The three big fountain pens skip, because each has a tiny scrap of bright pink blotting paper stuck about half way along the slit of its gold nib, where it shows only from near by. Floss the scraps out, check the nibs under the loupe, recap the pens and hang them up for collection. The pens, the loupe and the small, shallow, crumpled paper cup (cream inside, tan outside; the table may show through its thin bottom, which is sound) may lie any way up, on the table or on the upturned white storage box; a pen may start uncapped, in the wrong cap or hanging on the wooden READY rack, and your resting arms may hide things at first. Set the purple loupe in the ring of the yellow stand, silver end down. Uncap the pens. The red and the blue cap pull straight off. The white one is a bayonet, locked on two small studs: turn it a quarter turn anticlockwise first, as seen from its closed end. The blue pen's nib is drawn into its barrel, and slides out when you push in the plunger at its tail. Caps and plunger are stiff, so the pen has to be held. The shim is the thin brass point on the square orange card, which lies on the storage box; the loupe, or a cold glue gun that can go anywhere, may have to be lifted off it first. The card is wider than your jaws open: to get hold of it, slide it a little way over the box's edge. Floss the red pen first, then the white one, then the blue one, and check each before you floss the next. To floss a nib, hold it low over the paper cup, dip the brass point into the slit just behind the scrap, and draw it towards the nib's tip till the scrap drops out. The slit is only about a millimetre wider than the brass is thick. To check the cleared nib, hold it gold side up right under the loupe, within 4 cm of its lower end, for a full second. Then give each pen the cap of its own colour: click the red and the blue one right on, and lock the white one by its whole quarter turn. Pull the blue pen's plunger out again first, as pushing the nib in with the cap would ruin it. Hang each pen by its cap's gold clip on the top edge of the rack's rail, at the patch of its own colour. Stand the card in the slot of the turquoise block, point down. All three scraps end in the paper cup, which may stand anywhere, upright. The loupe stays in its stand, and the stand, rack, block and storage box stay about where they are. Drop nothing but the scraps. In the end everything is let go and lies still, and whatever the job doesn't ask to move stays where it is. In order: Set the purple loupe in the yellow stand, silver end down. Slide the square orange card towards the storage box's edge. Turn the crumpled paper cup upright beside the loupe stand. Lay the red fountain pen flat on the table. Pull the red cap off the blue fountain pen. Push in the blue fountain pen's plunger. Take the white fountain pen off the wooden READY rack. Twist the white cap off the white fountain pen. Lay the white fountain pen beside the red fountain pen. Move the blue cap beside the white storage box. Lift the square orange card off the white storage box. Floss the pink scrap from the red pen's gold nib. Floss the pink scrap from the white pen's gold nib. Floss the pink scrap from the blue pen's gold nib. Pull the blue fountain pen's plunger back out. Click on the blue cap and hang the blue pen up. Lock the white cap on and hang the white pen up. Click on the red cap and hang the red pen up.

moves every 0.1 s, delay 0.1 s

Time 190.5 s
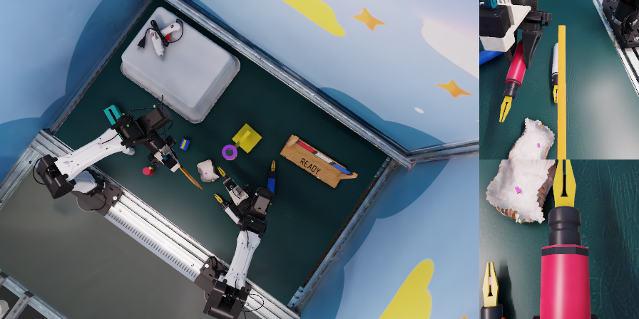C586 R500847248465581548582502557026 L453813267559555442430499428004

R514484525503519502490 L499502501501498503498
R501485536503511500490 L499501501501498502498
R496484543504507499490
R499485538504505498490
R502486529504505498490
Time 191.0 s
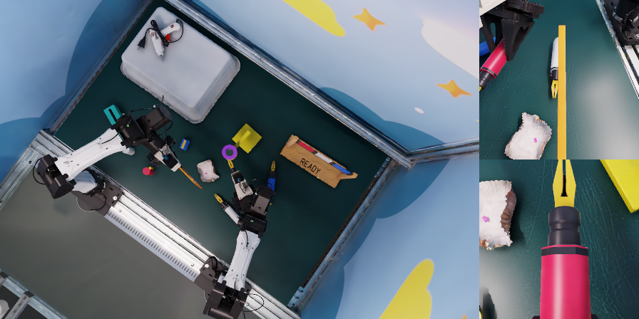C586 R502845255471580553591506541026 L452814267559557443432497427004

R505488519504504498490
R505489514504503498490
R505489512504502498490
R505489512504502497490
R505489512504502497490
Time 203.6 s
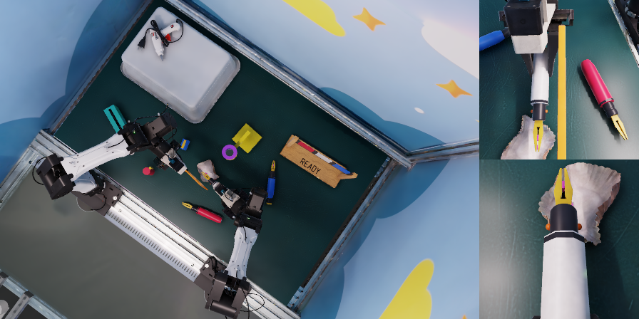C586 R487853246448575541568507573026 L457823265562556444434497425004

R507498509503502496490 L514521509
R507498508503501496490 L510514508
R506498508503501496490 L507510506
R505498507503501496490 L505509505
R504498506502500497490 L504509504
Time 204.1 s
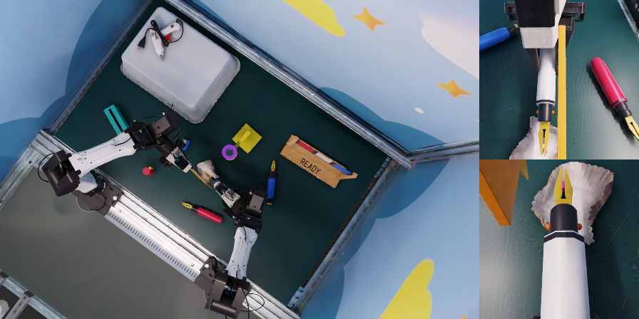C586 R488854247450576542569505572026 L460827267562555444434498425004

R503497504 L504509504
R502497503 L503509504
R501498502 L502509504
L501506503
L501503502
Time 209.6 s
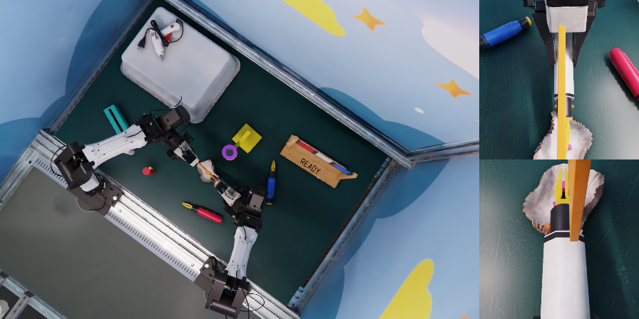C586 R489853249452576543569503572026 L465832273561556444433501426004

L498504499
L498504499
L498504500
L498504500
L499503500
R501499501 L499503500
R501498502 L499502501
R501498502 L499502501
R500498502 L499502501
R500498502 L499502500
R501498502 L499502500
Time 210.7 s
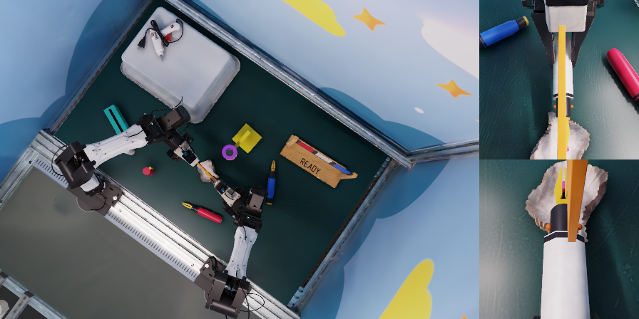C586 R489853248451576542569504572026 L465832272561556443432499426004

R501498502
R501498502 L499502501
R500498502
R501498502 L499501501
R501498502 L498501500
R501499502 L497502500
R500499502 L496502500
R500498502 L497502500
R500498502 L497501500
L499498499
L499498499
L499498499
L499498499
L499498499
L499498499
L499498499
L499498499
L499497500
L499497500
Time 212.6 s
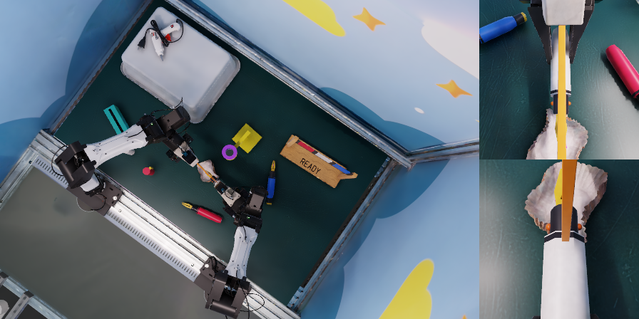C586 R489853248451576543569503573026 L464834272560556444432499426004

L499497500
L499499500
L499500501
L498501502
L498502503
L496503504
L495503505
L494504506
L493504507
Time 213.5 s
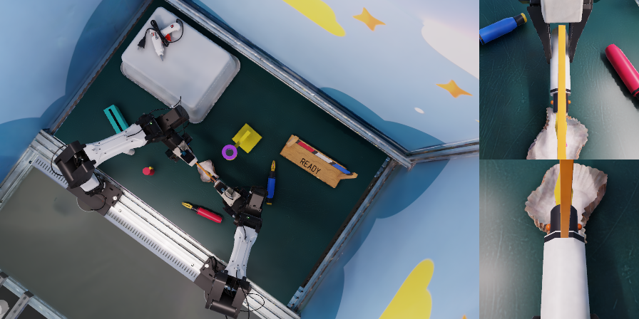C586 R489853249451576543568503573026 L463834273561555443432500427004

L492505508
L492506508
L491506508
L490507509
L490505509
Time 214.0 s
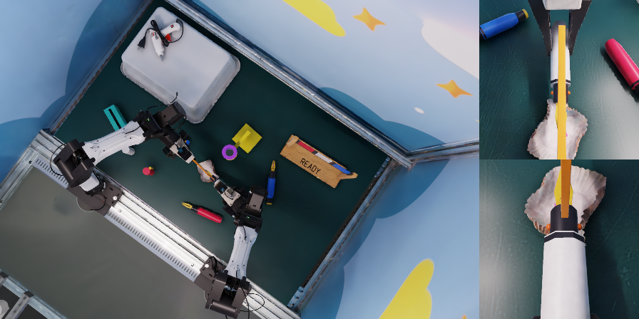C586 R489853249451575543568502573026 L460834276561556444433500426004

R501503497 L491500507
R501505496 L492493504
R502505495498501499490 L492487502
R502505495498502498490 L491478498
R503505496498502498490 L490470494
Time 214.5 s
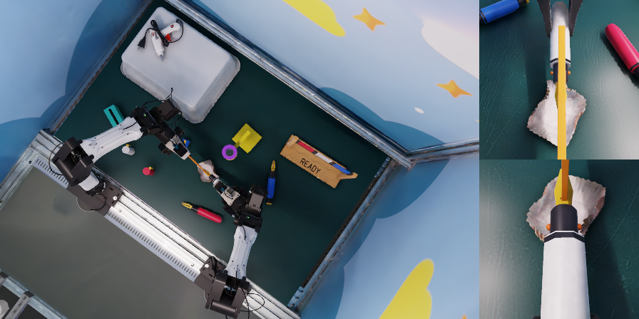C586 R488852250449574544567502574026 L456835279560558445433499426004

R503506495497502498490 L488464489
R500505493497501500490 L492460490501501495498
R498505492497500501490 L498467495502501493498
R497504493497499502490 L504476500502500493498
R497502495 L507484503502500493498
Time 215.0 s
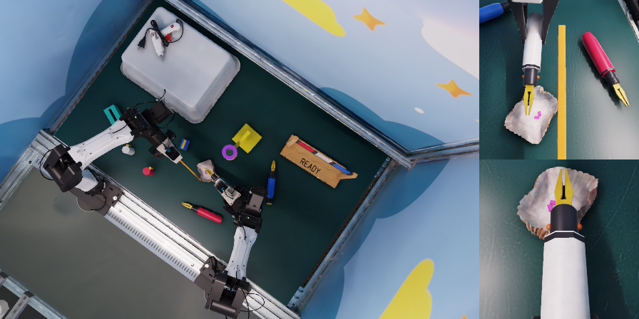C586 R490853250453576545569501572026 L450828274557559443433494426004

R497501497 L509486504502501493498
R497500498 L509487504502501493498
R498500499 L510486505502500493498
R498499500 L509487504502500493498
L508489503501500494498
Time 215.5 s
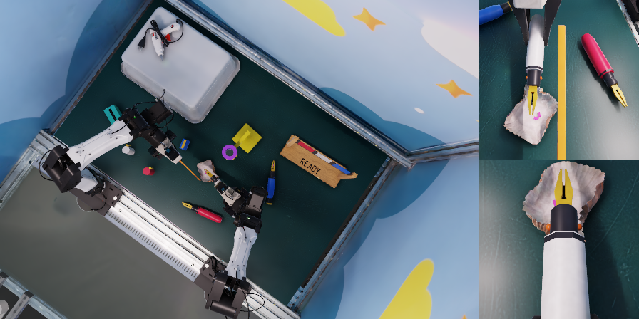C586 R489853248452576543569503572026 L450827274558559443433495426004

R499499501 L506492502500500495498
R499499502 L504493501500500497498
R499499502 L502496500
L500498500
hold
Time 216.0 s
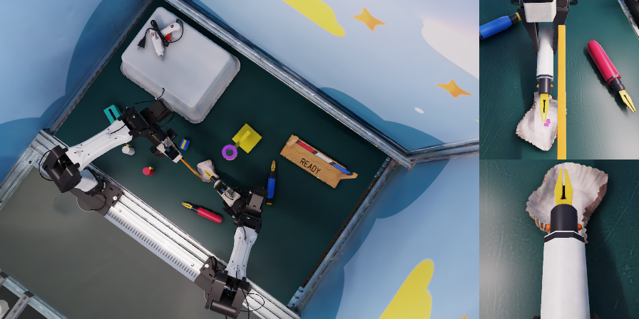C586 R489853248451576543569503573026 L452825275560557444432499426004

hold
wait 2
R501496502 L502494494
R501493501 L504487488501499502498
R503487500501502500490 L508473479502498503498
R505481497501504500490 L511463471504498504498
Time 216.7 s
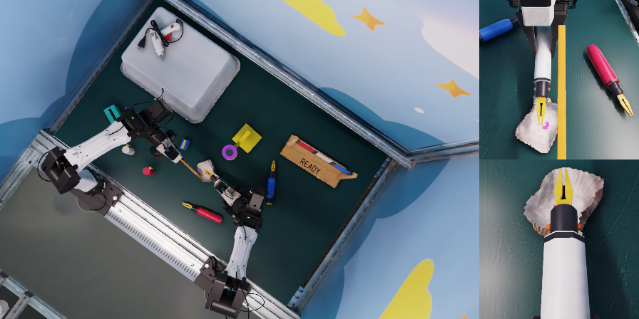C586 R489852249451576543569503573026 L453821272561556444433498426004

R520477494504515503490 L510470476504497505498
R534472493508525505490 L506482485503496507498
R542475494510533507490 L502499496501495508498
R541482495510535508490 L500508501501496508498
R524487511508526507490 L499510502501497506498
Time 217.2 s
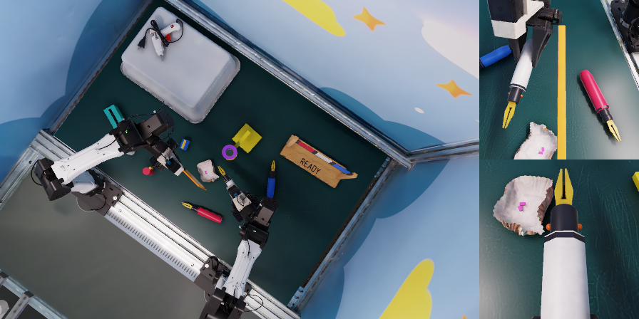C586 R500844247461570560584501554026 L456810265561558446433500425004

R511488526507518505490 L500509502502498505498
R499489536505511502490 L500508501502499504498
R494492539503507501490 L500508501502499503498
R499492533502506499490 L500507501502499503498
R504491527503507498490 L501506501
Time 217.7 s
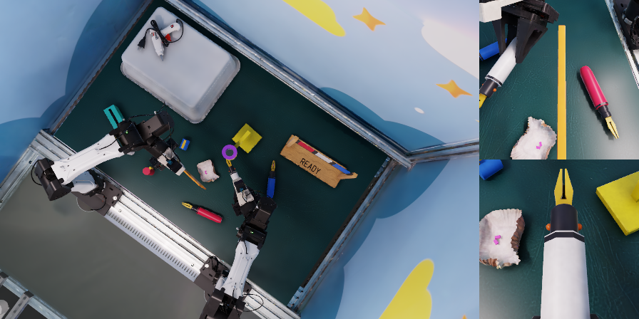C586 R501842255466565568591506541026 L456811265560560447435499424004

R506493516503506497490 L501505501
R506496510502505497490 L501503501
R506497507502504497490 L500503500
R506497507502504497490 L500502500
R506496507502504497490 L501502500
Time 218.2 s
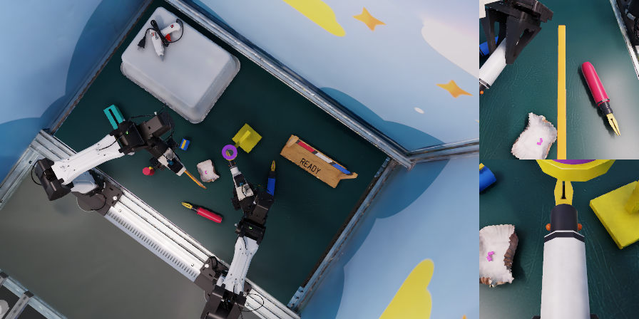C586 R501841258467564569592506538026 L456811266560562449435499424004

R505497507502503497490
R504497506502503497490 L500502500
R503497504
R502498502
hold
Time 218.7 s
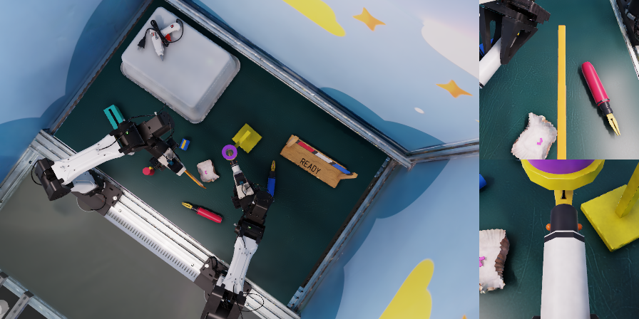C586 R502840260471564571593503536026 L456811266560562449435499424004

hold
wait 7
R501500493
R504501487
R509503474
R512508461
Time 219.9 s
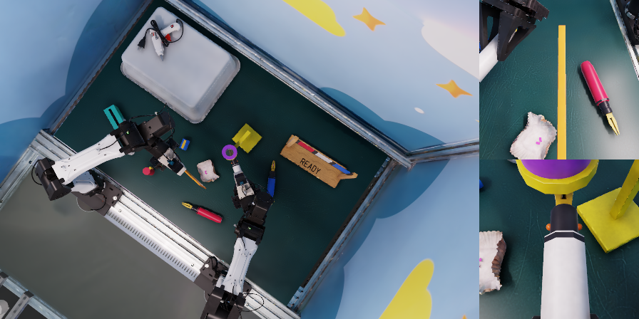C586 R503839259473563572594501535026 L456812266559562448435498424004

R509519453498498502490
R503527451498496502490
R493542454498494502490
R487551457498493502490
R487549470500493502490
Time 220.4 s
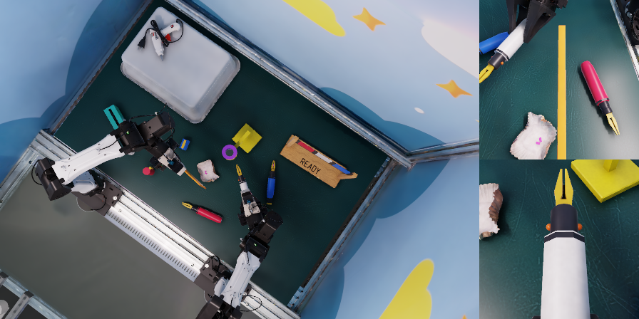C586 R508848243474565572595502532026 L456812266559562448435498424004

R491540482503494501490
R496529494504495500490
R497521498505496499490
R498514501504497499490
R498513500503498500490
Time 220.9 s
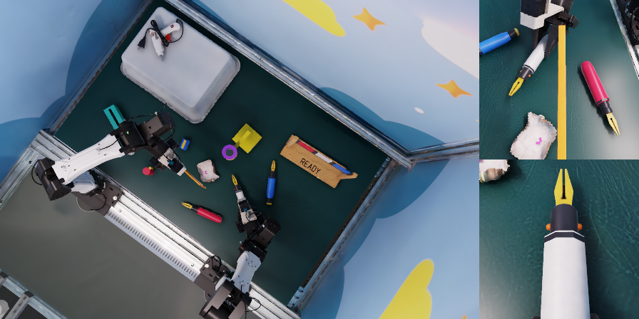C586 R505862236471565570593503536026 L456812266559562448435498424004

R497510498502498501490
R496509496501498502490
R495507495500498502490
R494506494500498503490
R494506493499498503490
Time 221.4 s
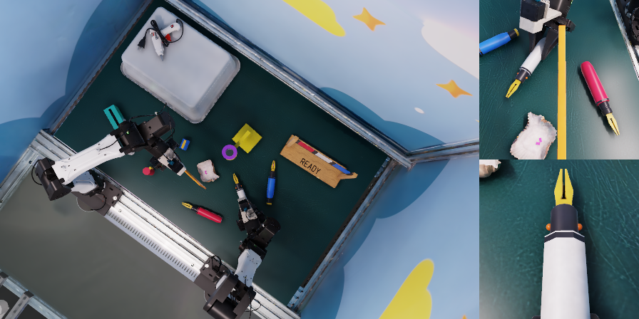C586 R506864238472564572593499537026 L456812266559562448435498424004

R493507493499498504490
R494506494498499503490
R495504496
R497501498500499501524
R498500499500500501524
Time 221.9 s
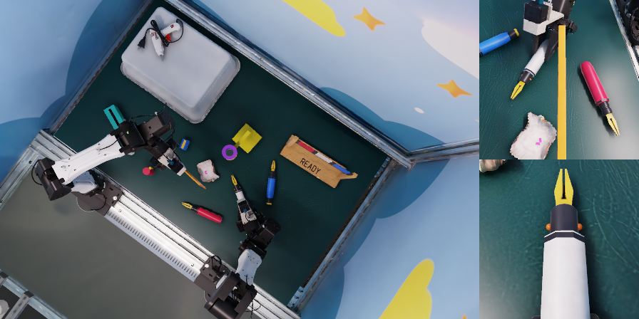C586 R505865237470564571593502538027 L456812266559562448435498424004

R499501499500500501521
hold
hold
hold
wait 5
R501495499
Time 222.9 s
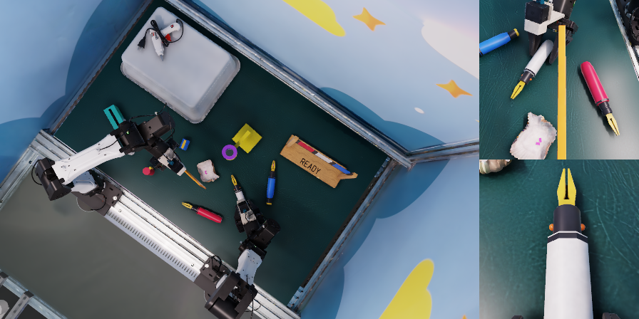C586 R505865236469563571592502538048 L456812266559562448435498424004

R501490498
R502479496
R503468496
R511461498500504499507
R517460500499508500507
R526470501498515502500
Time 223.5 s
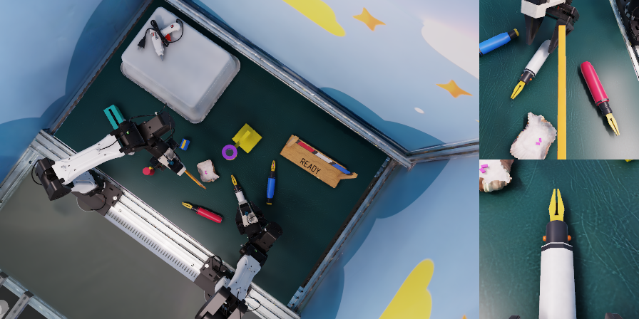C586 R507856236473562573594500535053 L456812266559562448435498424004

R534478503497521503500
R545498506497528503500
R555510510498533501500
R553516512499530499500
R547518510500527498500
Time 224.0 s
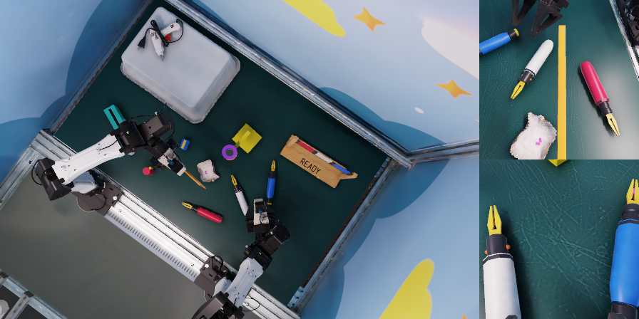C586 R520854237490564576599504510055 L456812266559562448435498424004

R533507508502518497500
R524497507503512496500
R516491506504507495500
R511493504502505496500
R508495502501504497500
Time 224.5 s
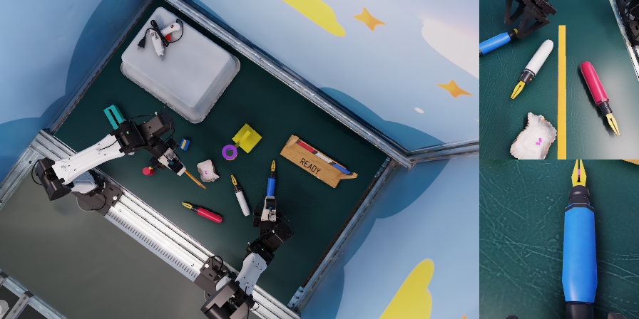C586 R528858239503564577600505493055 L456812266559562448435498424004

R507496502501503497500
R505496502501502498500
R503496501
R501497501
R500498501
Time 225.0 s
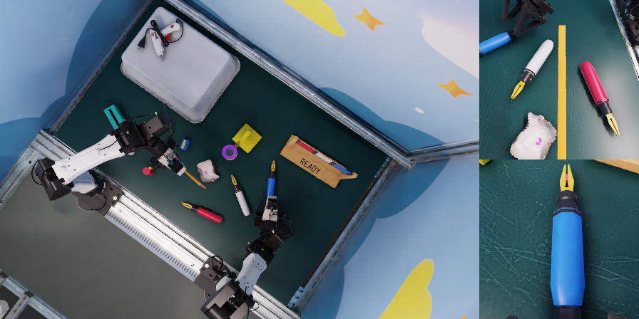C586 R530858239506564577599503490055 L456812266559562448435498424004

R500498501
R500498501
R500498500
hold
hold
hold
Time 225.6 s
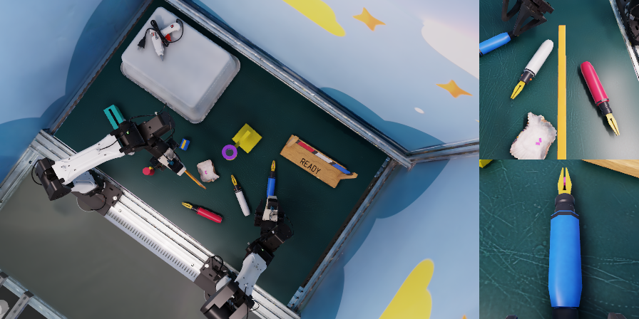C586 R530857239507563577599502489055 L456812266559562448435498424004

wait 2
R500504504
R501508508
R503515517500501500500
R504521524
R506519527
R511511527502503498500
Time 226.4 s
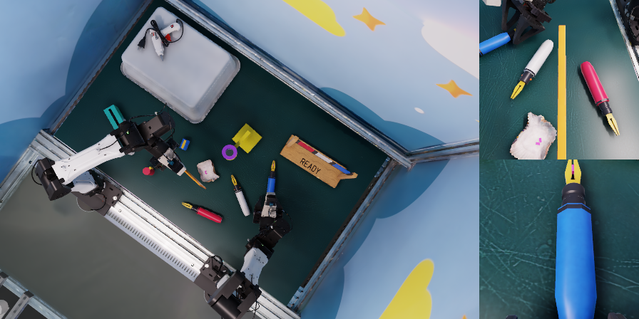C586 R529865243504566575599505490055 L456812266559562448435498424004

R512502522503503497500
R510500516503502497500
R507500510
R505501507
R504501506
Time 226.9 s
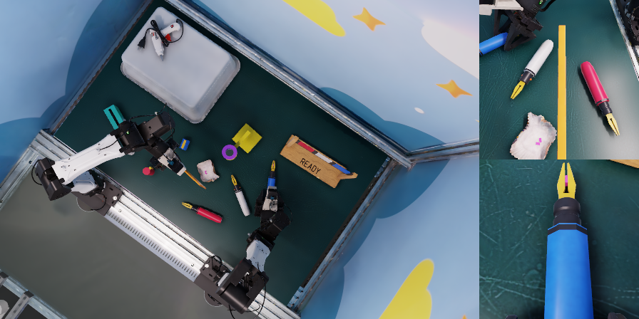C586 R531865248507563577599502489055 L456812266559562448435498424004

R503501506
R503502505
R503502505
R502501504499501500460
R501500502500501500460
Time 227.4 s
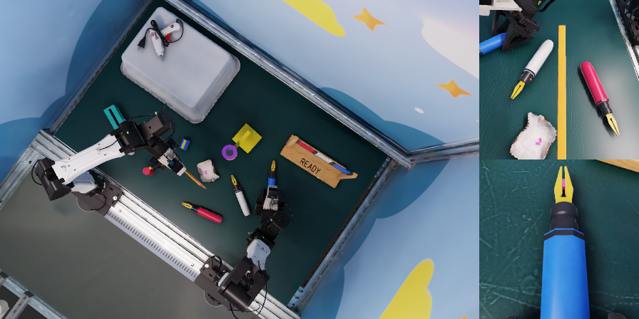C586 R532865249508563577599502489046 L456812266559562448435498424004

R500500501500500500464
R501501500500500500475
R501500500500500500475
R500500500500500500475
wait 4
R500493500 L500499500
R500486500
R495472499499497500490 L501498500
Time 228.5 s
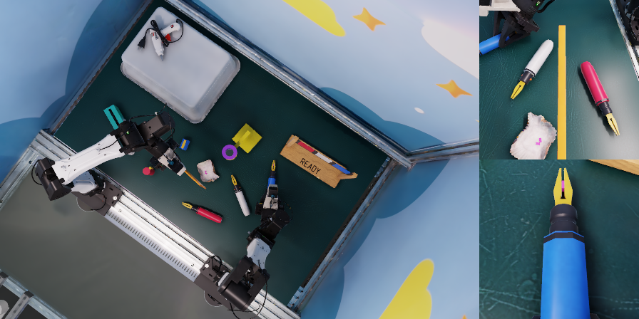C586 R532865249508564577599502488026 L456812266559562448435498424004

R489458500498494499490 L501497500
R471451500496482498490 L501496501
R452455499492472498490 L501495501500501499498
R431470494488462500490 L501493501
R420482490485457501490 L501492500
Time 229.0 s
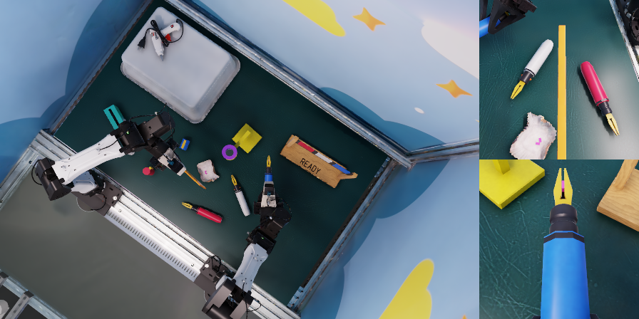C586 R526847252500564577600496503026 L456812265559562448435498424004

R413499486486453502490 L502492500
R412508484488451502490 L501492500
R422517484491455502490 L501492500
R434523486493461503490 L501492500
R457522488496474503490 L501495500499502499498
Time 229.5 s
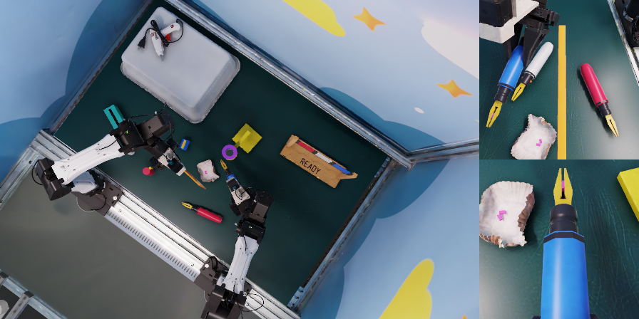C586 R497847252463574556583499555026 L456810265559561448435499424004

R475518491498484503490 L502498500
R487509494501491502490 L501504501
R491506495501494502490 L501509501
R491503495501495503490 L501512501
R490503493500496503490 L501516502
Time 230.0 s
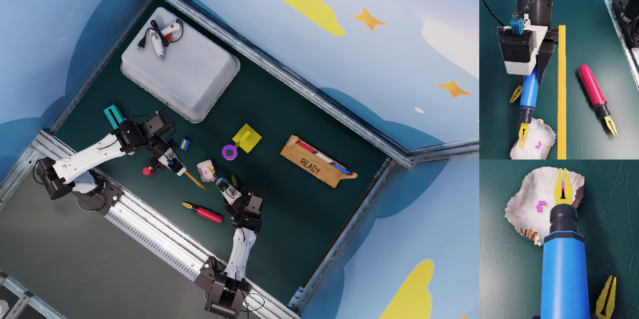C586 R491853251456576548574500567026 L456811265559561446434498425004

R490503492499496504490 L502515502
R490503492499496504490 L502514503
R490502492499496504490 L502514503
R491503493499497504490 L502515503
R494502494499498503490 L503516503500501498498
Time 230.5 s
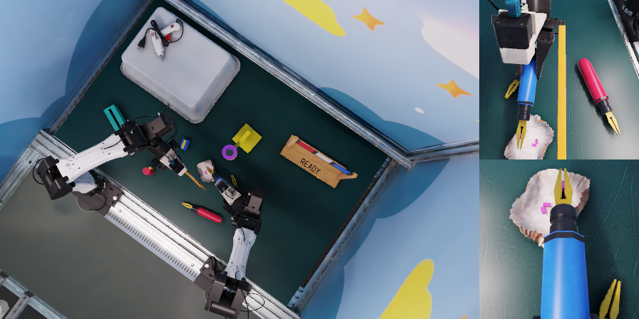C586 R489853250453574548572501569026 L456818265558561446434497425004

R496501496 L503516503
R498500498 L506517505
L508518506
L512519507
L514520508
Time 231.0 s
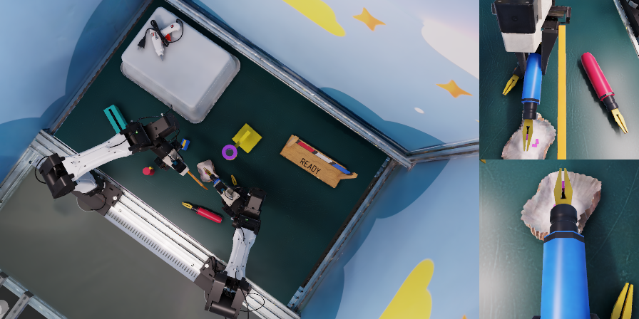C586 R488853249451574547571502570026 L457824266558560446433497426004

L513517507
L510513506
L506508504
L504504502
L502503501
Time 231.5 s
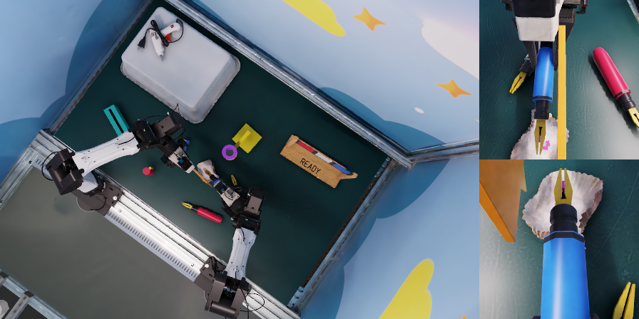C586 R488854249451574547571503570026 L461829268559560446433499426004

L501503501
L500503500
L500503500
L500503500
L500502500
hold
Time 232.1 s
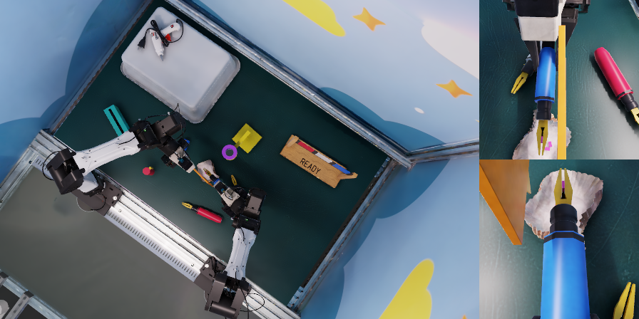C586 R488854249451574547571503570026 L461829268559560446433499426004

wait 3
L501500503
L503501506500501500498
L506501511500502499498
L508500514500503499498
L509496514500503498498
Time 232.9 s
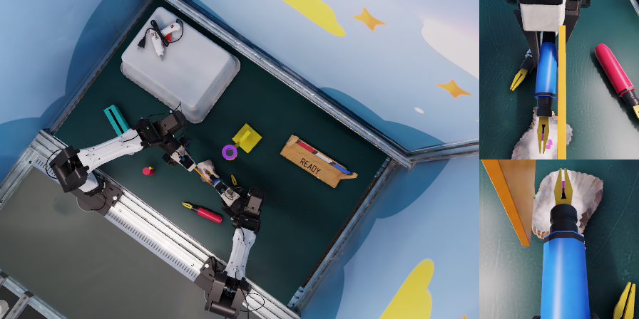C586 R488854249451574547571503570026 L462832270558560444432497426004

L507494511500503498498
L504493506
L502493504
L502493503
L502493503
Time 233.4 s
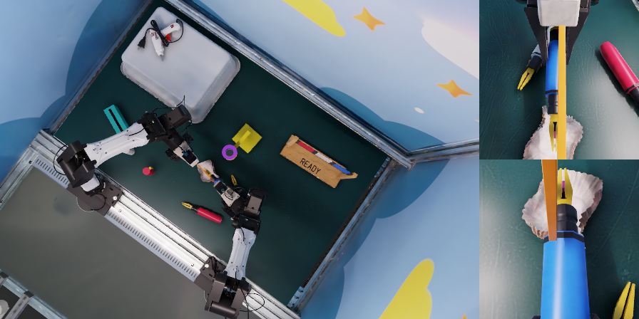C586 R488854249451574547571503570026 L463832272557559442431497428004

L502493503
L502493503
L502494503
L502496502
hold
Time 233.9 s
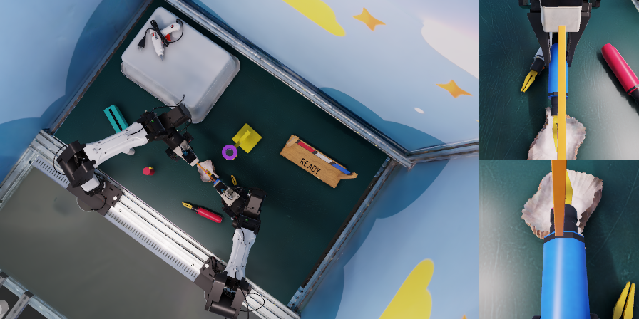C586 R488854249451574547571502570026 L464830273558559443430498428004

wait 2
L500503499
L500504498
L501506498
L501507498
L501508499
L500509499
L500509499
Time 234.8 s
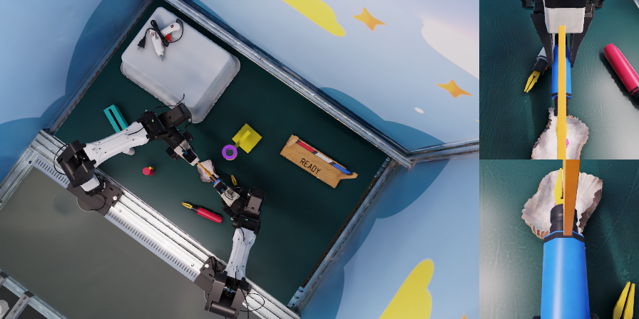C586 R488854249451574547571502570026 L464830274558558443430499428004

L500510498
L499509498
L499509498
L498508498
L498508498
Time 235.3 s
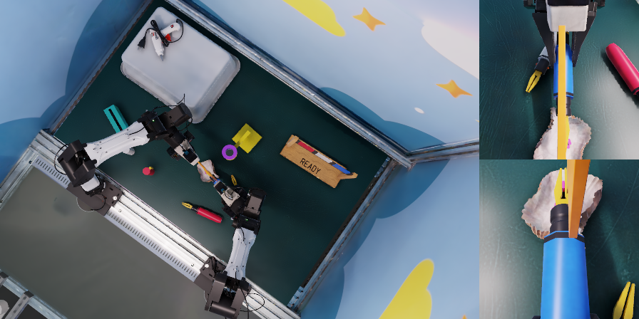C586 R488854249451574547571502570026 L465831274558558443430500428004

L499507498
L499505499
R501498502 L499504500
R500498502 L499504500
R500498502 L499503500
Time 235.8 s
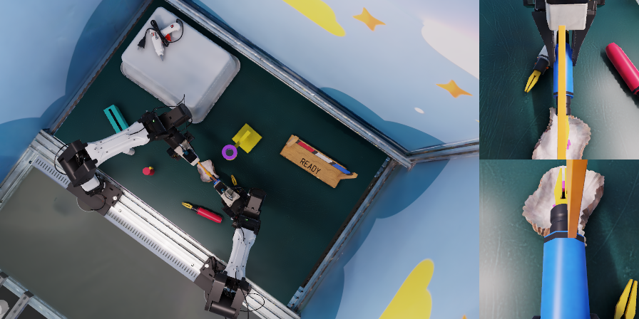C586 R488854249452575546571503570026 L465832274558558443430500428004

R500498502 L499503500
R500498502 L499503500
R500498502 L499503500
R500498502 L499503500
R500498502 L498503500
R500498502 L499502500
R500498502 L499502500
R500498502 L499502500
R500498502 L499502500
R500498502 L499502500
R500498502 L498502499
R500498502 L498502499
R500498502 L498502498
R500498502 L498502497
R500498502 L498501497
R500498503 L498501497
R500497503 L498500498
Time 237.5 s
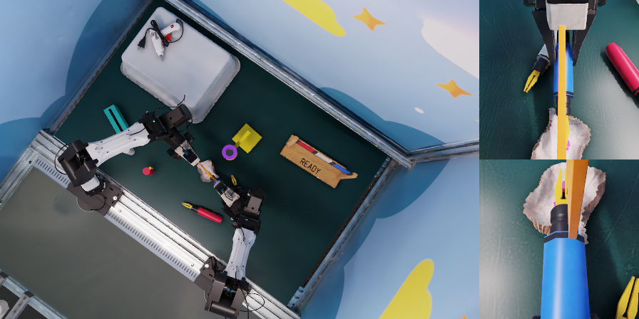C586 R488854248452575545572504570026 L465833273558558443431499428004

R500497503 L497500498
R499497503 L497499498
R499497503 L497499498
R499497503 L497499498
R499497503 L498498498
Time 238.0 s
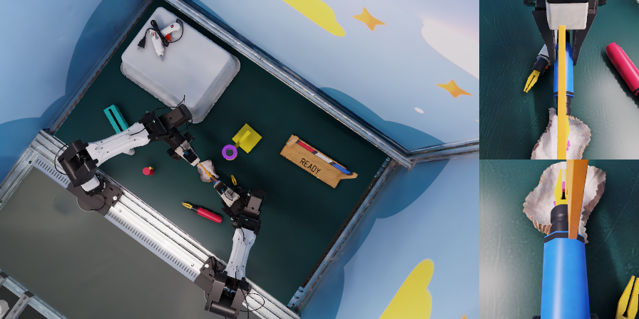C586 R488854248452575545572504570026 L465833273559557443431499428004

R499497503 L498498498
R499497503 L498498498
R500497503 L498499498
R500498503 L498500499
R500498502 L498501499
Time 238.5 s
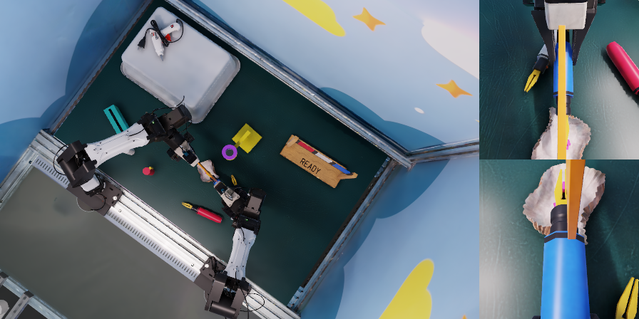C586 R488854248452575545571503570026 L465833273559558444431500428004

R500498502
R500498502
R500498502
R500499502
R500498502
R500499502
R500499502
R500499502
R500499502
R501499502
R501499502
R503502499 L502497500
